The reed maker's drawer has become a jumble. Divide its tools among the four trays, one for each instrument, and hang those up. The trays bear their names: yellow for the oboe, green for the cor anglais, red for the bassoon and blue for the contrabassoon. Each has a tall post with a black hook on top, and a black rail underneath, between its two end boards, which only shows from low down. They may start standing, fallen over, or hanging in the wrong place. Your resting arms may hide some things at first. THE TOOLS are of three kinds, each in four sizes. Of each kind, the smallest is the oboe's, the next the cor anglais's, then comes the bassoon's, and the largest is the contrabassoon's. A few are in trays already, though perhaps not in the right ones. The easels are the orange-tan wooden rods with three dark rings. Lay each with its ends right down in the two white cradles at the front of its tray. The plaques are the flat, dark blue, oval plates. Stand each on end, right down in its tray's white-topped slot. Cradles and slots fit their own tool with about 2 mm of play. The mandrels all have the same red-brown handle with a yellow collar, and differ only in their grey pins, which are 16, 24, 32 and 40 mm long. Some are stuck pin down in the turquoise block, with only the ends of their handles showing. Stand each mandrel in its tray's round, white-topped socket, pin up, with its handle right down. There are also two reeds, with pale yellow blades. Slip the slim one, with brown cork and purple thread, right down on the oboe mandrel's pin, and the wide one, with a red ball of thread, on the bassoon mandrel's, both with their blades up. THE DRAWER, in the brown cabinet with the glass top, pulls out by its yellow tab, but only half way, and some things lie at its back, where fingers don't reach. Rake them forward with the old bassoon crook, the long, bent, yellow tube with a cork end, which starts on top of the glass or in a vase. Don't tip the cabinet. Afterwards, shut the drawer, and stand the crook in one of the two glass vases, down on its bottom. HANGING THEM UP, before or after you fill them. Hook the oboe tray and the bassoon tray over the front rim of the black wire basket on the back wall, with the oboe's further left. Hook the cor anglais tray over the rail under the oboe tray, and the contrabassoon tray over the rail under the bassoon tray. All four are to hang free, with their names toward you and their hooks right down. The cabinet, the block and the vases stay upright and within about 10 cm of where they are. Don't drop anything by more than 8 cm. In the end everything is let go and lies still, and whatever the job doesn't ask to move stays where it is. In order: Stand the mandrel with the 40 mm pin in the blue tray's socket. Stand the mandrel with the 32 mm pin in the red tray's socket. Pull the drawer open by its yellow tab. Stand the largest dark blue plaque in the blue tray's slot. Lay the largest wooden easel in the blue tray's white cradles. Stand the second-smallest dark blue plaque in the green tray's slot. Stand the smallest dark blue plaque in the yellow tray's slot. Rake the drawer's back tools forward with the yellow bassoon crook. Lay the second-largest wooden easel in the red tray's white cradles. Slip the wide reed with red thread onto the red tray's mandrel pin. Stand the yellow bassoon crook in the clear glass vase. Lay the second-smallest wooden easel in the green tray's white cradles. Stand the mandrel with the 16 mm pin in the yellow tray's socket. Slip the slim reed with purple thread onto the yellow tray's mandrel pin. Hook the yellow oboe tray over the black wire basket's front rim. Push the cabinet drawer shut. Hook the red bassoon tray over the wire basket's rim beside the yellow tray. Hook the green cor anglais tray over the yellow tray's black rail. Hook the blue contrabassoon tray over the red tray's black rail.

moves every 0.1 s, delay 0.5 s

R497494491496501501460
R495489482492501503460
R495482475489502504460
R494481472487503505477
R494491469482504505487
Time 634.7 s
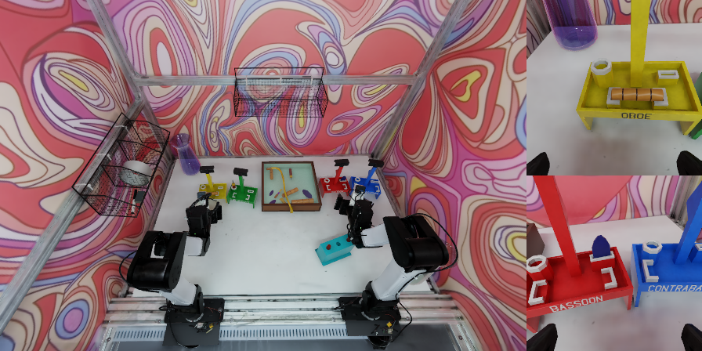C550 R596702388518535592598500481083 L433705378484539591599507514092

R495496469480505505500
R495495469479505505500
R496494467479506505500
R496493465477506505500
R496492463476506505500
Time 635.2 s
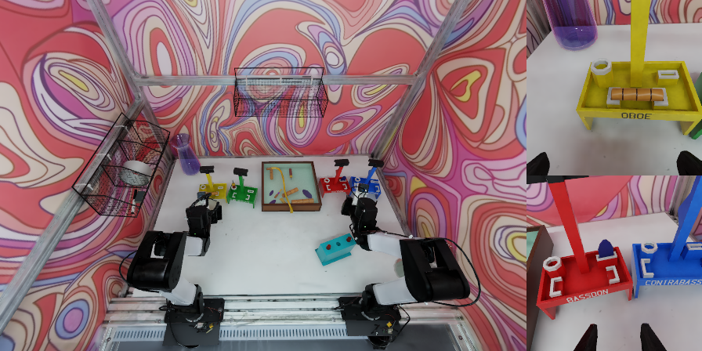C550 R593694381516543589598503481031 L433705378484539591599507514092

R495492460474506505500
R495493457473507506500
R495495454472507506500
R495496453471507506500
R494499453470506507500
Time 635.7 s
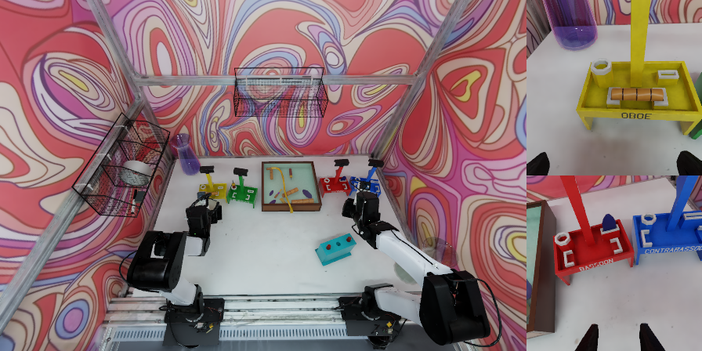C550 R590689372515563576597505477031 L433705378484539591599507514092

R492502453469506508500
R491506452469505508500
R490507452470505508500
R490508454472505508500
R491507457474505507500
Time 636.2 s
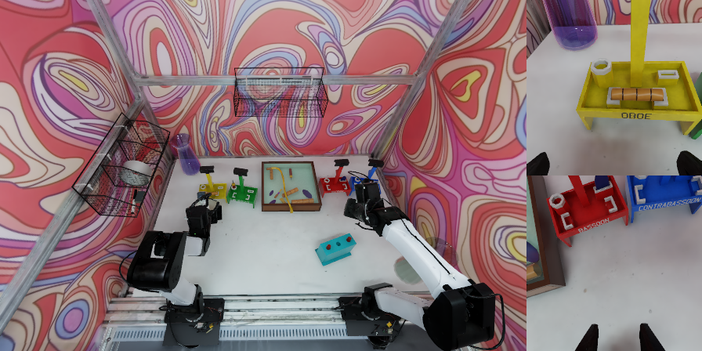C550 R587684360513583554595505469031 L433705378484539591599507514092

R492505464479504506500
R493504470483503505500
R494502475486502504500
R495501479489502504500
R495500482491502503500
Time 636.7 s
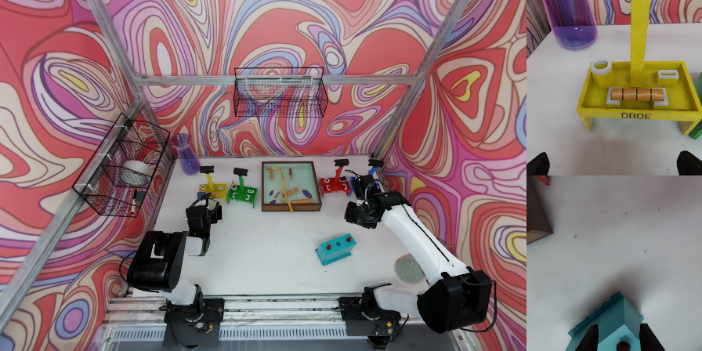C550 R584688347506597522592503462031 L433705378484539591599507514092

R496499484492502503500
R497500484491502502500
R497501484491502502500
R498500487493501501500
R499498489495501501500
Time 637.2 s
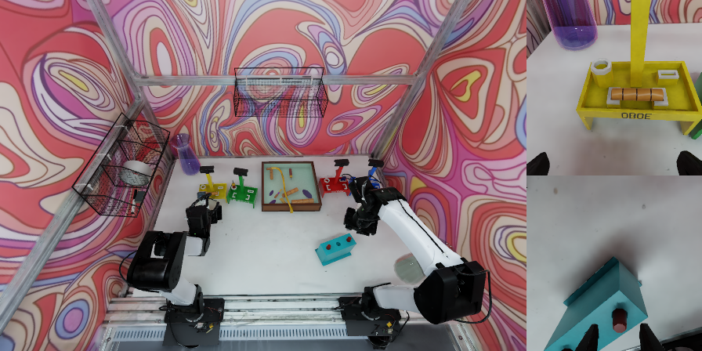C550 R581690339501600506591501459031 L433705378484539591599507514092

R499497491496501500500
R500497492497501500500
R500497492497501500500
R500497493
R500497494
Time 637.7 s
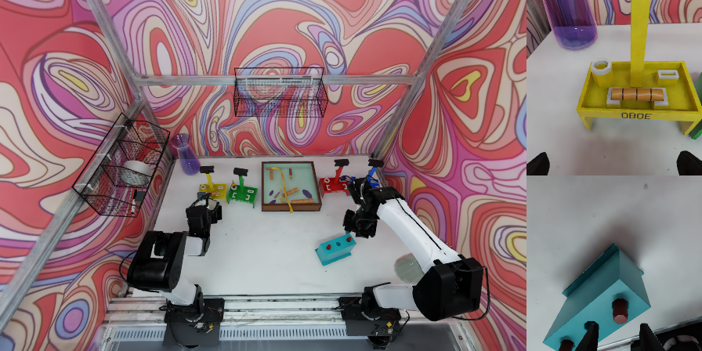C550 R580691337499600500591501458031 L433705378484539591599507514092

R500497496
R500497499
R500498500
hold
hold
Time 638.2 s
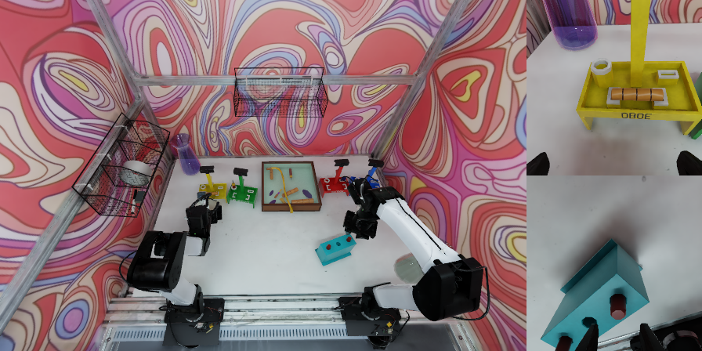C550 R580691335499600498590500457031 L433705378484539591599507514092

hold
R499506500
R498512500
R497516500
R498518499
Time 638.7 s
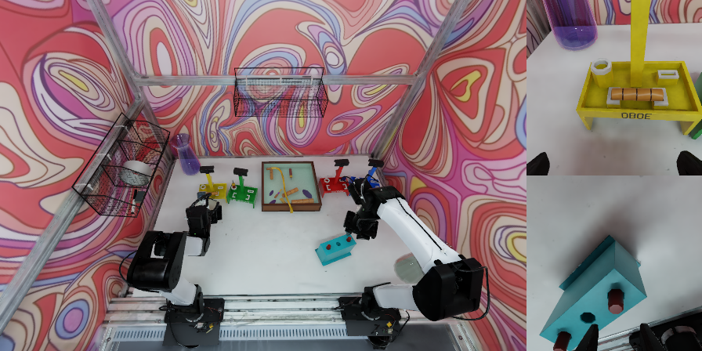C550 R580691334499600497590500457031 L433705378484539591599507514092

R498515501
R499513502
R499513502
R500513501
R500514501
R500511501
R500508501
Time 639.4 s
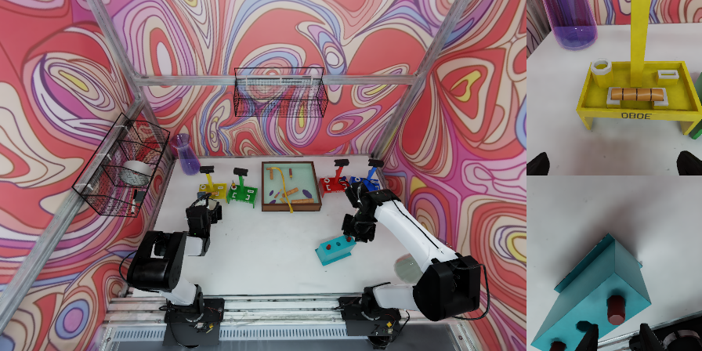C550 R580696334499600496590499457031 L433705378484539591599507514092

R500506501
R500505500
R500505500
R500504499
R500502500
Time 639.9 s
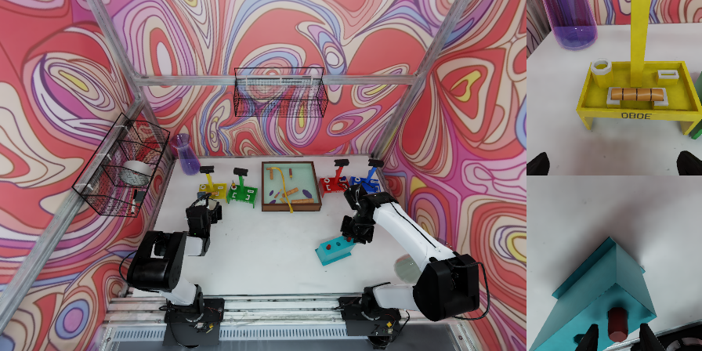C550 R579698334499600497590500457031 L433705378484539591599507514092

hold
hold
R500500500500500500479
R500500499500500500479
R500500499500500500489
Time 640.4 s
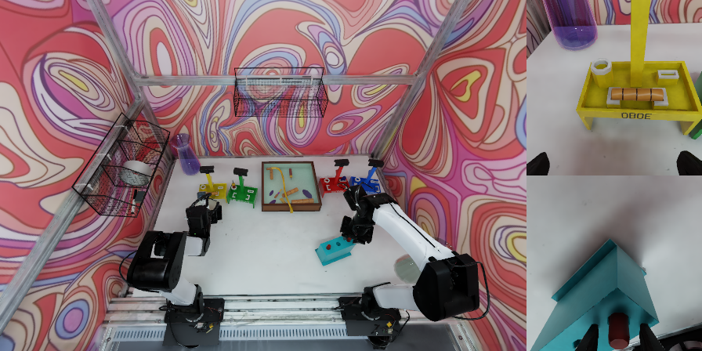C550 R579699334499600497590500457031 L433705378484539591599507514092

hold
hold
hold
R501500499500500500506
hold
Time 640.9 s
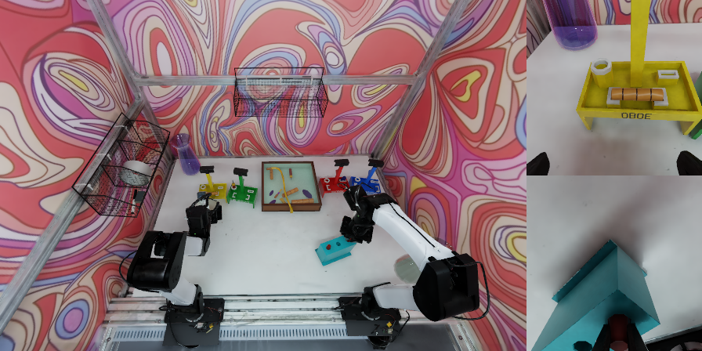C550 R579699334499600497590500457013 L433705378484539591599507514092

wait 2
R500494500
R500488500
R500469501
R500450501
R500438500
R501437497
R501458495
R502481494496500499500
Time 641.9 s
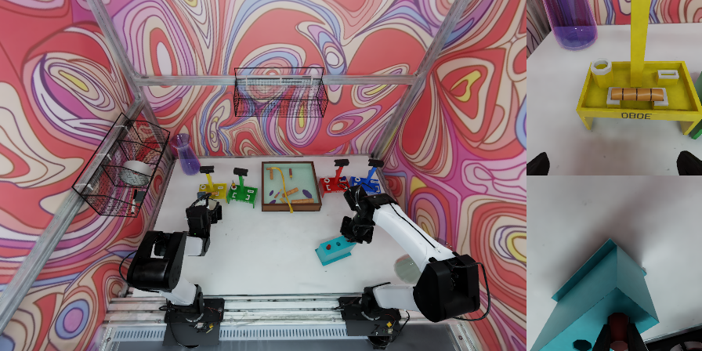C550 R579695334499600498590500457013 L433705378484539591599507514092

R502498493495500499500
R501501495495500499500
hold
hold
hold
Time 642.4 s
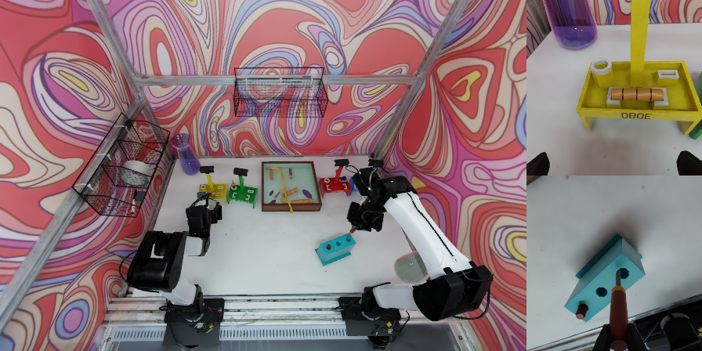C550 R579677335498600501590502457013 L433705378484539591599507514092

R500497502
R500497502
R500498501
hold
hold
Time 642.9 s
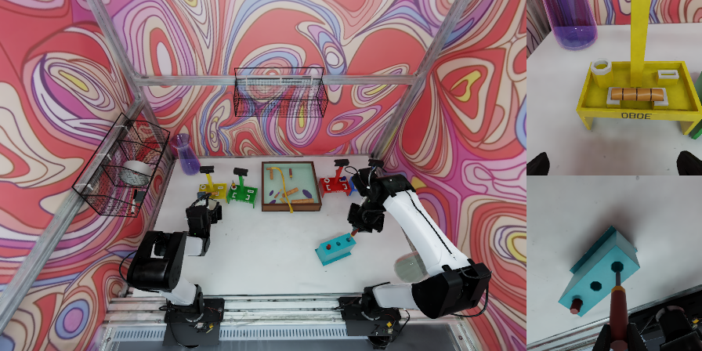C550 R580678334499600497590500457013 L433705378484539591599507514092

R490491505507502504500 L508491497497502496460
R480483509514503509500 L517483495494504493460
R471477513521504513500 L524472493492506489460
R468473516525505516500 L530466495492508486473
R467475518526506517500 L533472492487509484483
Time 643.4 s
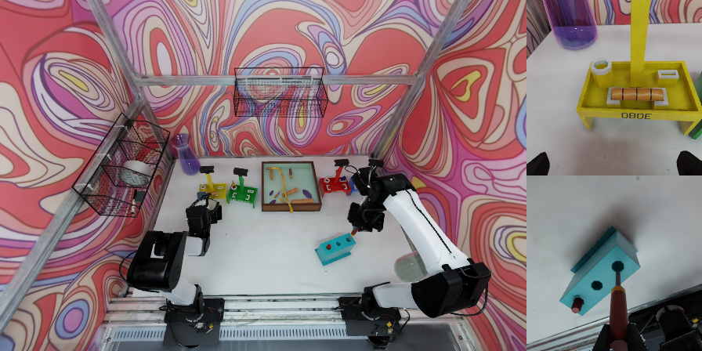C550 R579677334499600498590500457013 L433705378484539591599507514092

R467480520525506517500 L535480487482510483500
R475489517517505512500 L527492488484508487500
R475490519518506513500 L528490487483508486500
R473489521520506514500 L530487486482509484500
R468489521524506516500 L536477488483511481500
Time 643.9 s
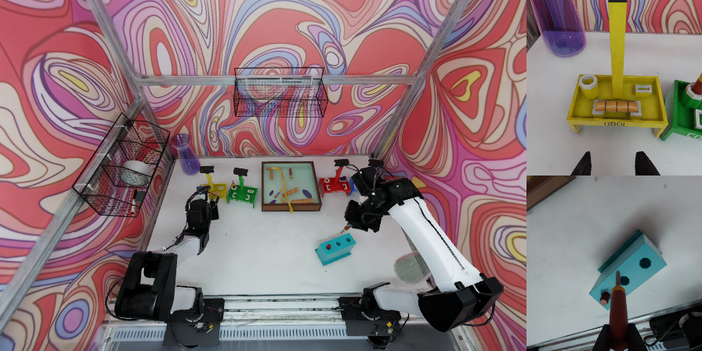C550 R571669337486597518588520457013 L440693377494544590600497508026

R467485524527507518500 L538470489484512480500
R467484528529508518500 L539474487483512479500
R468483530530509519500 L539478487481513479500
R468481531531510519500 L540483488480513479500
R468478532531511520500 L540484488479513479500
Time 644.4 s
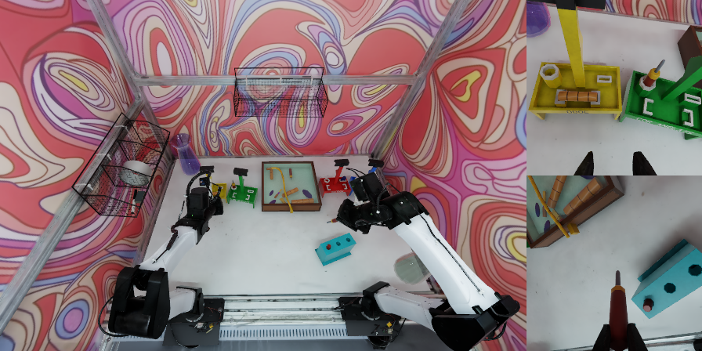C550 R559667339472588539581544460013 L451684375514560579598478499026

R468476532532511521500 L541483488480513479500
R469474531532511522500 L542481488481513479500
R471472529532511523500 L543480489481513478500
R472468528532511524500 L544480489481513478500
R474465527532511524500 L545479490482513478500
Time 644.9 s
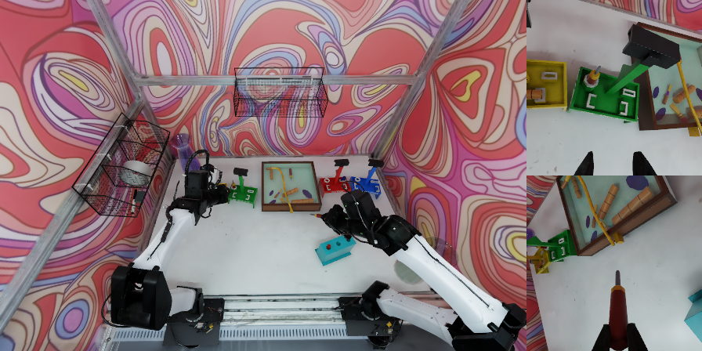C550 R547669344461569561570565472013 L464674375539567564589455493026

R475466525531511524500 L546478489482513478500
R478466522529510523500 L548478489482513478500
R480464518528509523500 L549477490482513478500
R484462516527508522500 L549478490483512479500
R488462512525508521500 L545479490484511481500
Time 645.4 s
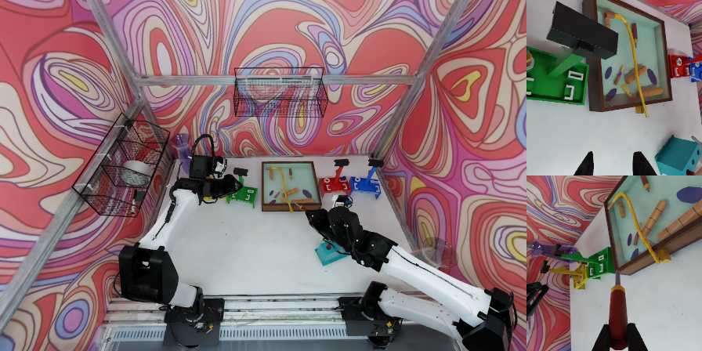C550 R536670350456544578558580487013 L477668375560566546576436493026

R493464509522507518500 L538480490486510483500
R497466505519506516500 L532482492488508485500
R500470503516505514500 L527484493490507488500
R501475501513504512500 L523486493492506490500
R502480500511503510500 L520486495494505491500
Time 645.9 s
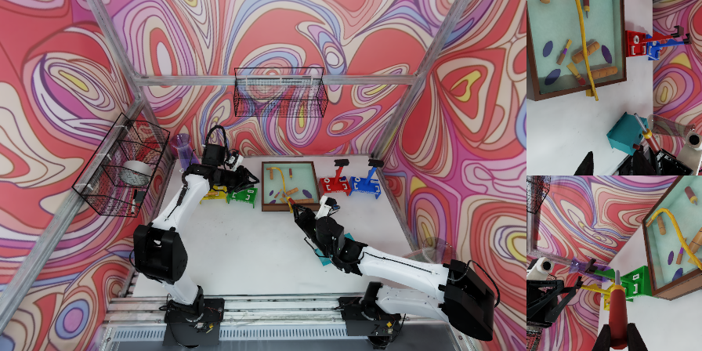C550 R525668357456515588544590506013 L495662374580555523557418498026

R502483499510503508500 L517487496496504492500
R503486499509503507500 L516487498497504493500
R502488499508503506500 L515487499498504493500
R503488498507502506500 L515487499498504493500
R503489498507502506500 L514488498498504493500
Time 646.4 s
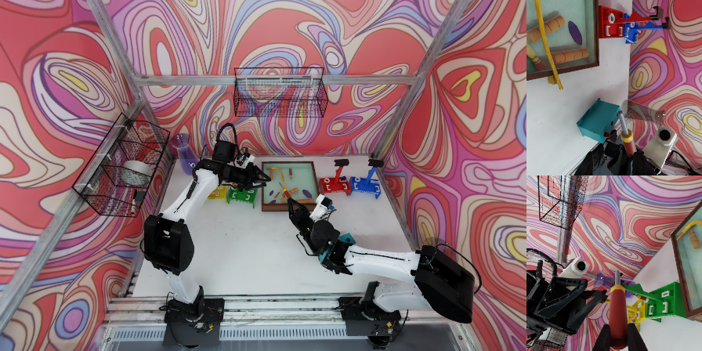C550 R522663360458500591534592516013 L504660373586549513549413505026

R503489497506502505500 L511489498499504494500
R504491497505502504500 L509489499499503495500
R505491497504502504500 L507490499500503496500
R505491497504502504500 L506490499500502497500
R505492497504502503500 L506491499501503497500
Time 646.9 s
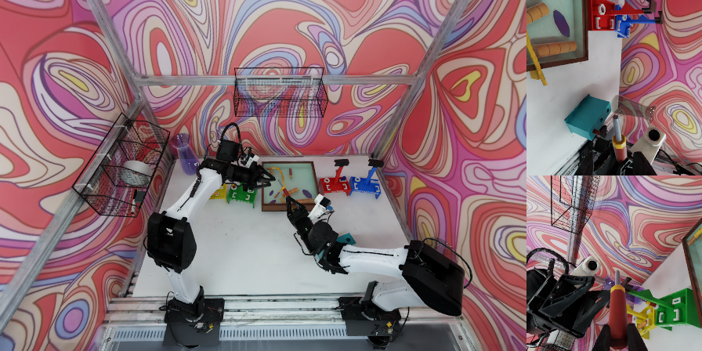C550 R521661360459494591532593520013 L507658372589545509545411507026

R504494497503501503500 L506492498501503497500
R503496499502501502500 L504494498500502497500
R502497499 L503497498
L501498499
hold
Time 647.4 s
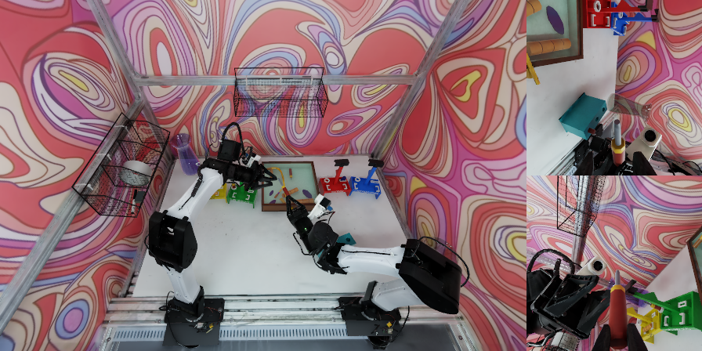C550 R521660360460491591530593522013 L508657373589544509543410507026

hold
hold
L506502501
L511503502
L514504502501500500500
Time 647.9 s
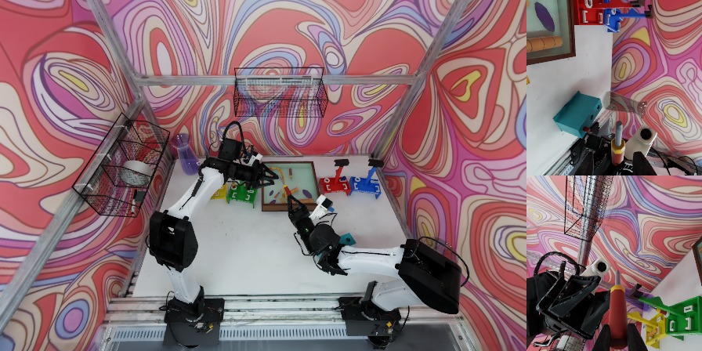C550 R522659360461488592528593524013 L509656372591541507541409506026

L512505504
L507505505
L505506506501497501500
L505508506501497501500
L506510505500497502500
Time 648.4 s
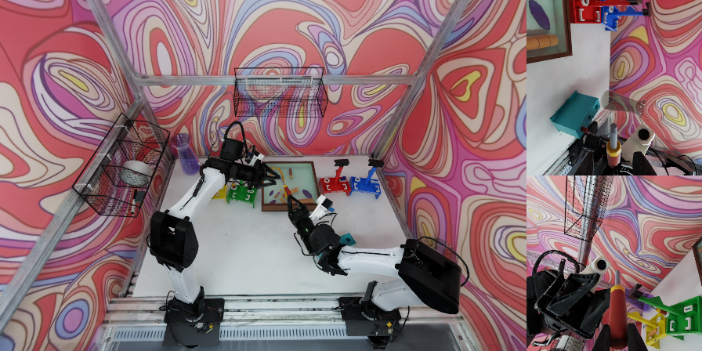C550 R522659360461488592529593524013 L512655371591540506540409506026

L506512505500497502500
L504511505500497503500
L502511504500497503500
L499510504499497503500
L498509504499497502500
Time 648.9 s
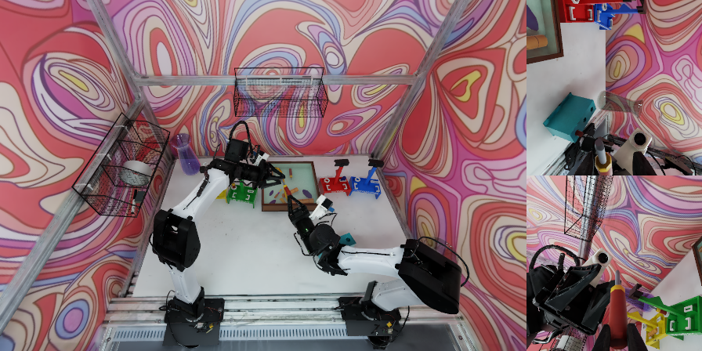C550 R522659360462488592529593524013 L516655372592538506538408504026

L498509504500498502500
L498509504500498502500
L498507503
L498506502
L499504502
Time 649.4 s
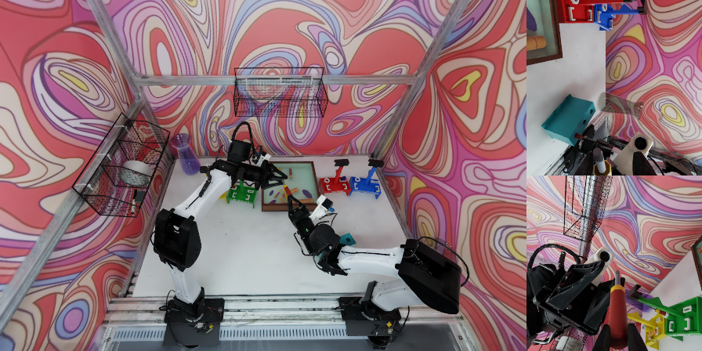C550 R522659360462489592529593523013 L517656372592539506539408505026

L499502501
hold
hold
L499499500500500500474
L500499500500500500474
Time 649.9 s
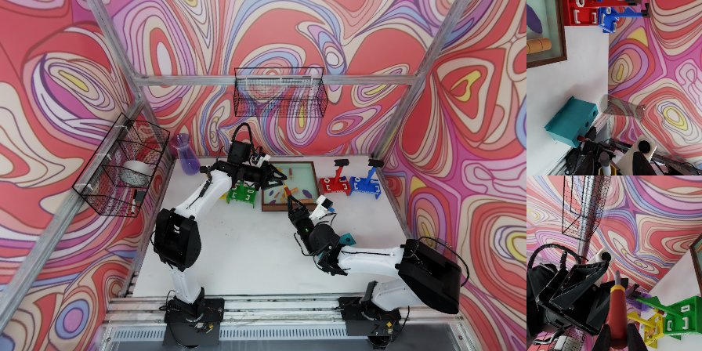C550 R522659360462489592529593523013 L517658373591540508540408505026

L500499500500500500490
hold
hold
hold
hold
